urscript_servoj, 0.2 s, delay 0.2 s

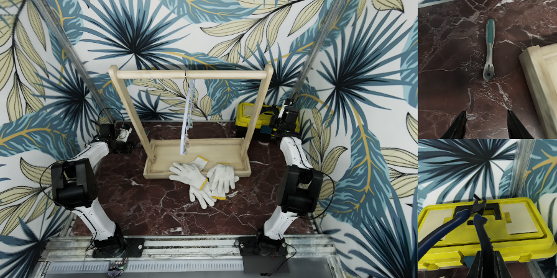R joints -13 101 83 -4 -1 3, 532 -432 258, 89 -21 -40, -25 -97 -5, 13. L joints 11 107 75 -23 12 19, 470 358 91, 57 -10 -81, -21 -98 -3, 46. Camera -107 -60 888, 62 -2 -78, -1 -100 2
servoj([-0.2328, 1.7629, 1.4447, -0.0784, -0.0183, 0.0529]) # right
rq_move(220) # right
servoj([0.1879, 1.8608, 1.3039, -0.3998, 0.2065, 0.3390]) # left
rq_move(125) # left

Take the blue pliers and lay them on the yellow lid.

servoj([-0.1651, 1.9455, 1.6498, -0.1002, 0.0882, 0.1352]) # right
rq_move(255) # right
servoj([0.1541, 2.0298, 1.4602, -0.3084, 0.2423, 0.3049]) # left
rq_move(126) # left
